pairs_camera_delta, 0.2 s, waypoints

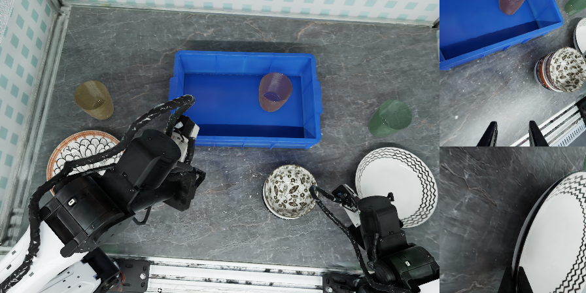R 358 155 800, 26 -25 93, 66 -66 -36, 5. L -51 51 623, 48 -10 87, 84 33 -42, 27. Camera 846, 1 -29 -96

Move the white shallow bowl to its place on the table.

R: position x=+4 y=-1 z=+1 rotation rx=+1.0 ry=+1.2 rz=+0.6 grip=-5 | L: position x=+1 y=-7 z=+0 rotation rx=+2.0 ry=-0.5 rz=-0.4 grip=+1
